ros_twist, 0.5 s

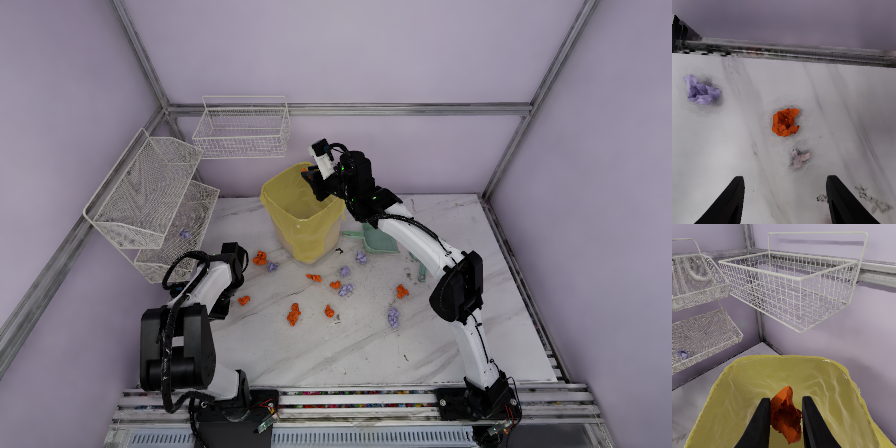R 508 129 342, 66 72 -21, 74 -67 0, 21. L 230 417 83, -5 56 -82, 100 7 -1, 55. Camera -127 61 904, 63 -1 -78, -1 -100 0

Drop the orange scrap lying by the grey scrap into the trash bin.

right_twist: {linear: {x: 0.000, y: 0.000, z: 0.000}, angular: {x: 0.00, y: 0.00, z: 0.00}}
right_gripper: {position: 0.043}
left_twist: {linear: {x: -0.019, y: 0.021, z: -0.010}, angular: {x: -0.19, y: -0.01, z: -0.58}}
left_gripper: {position: 0.051}
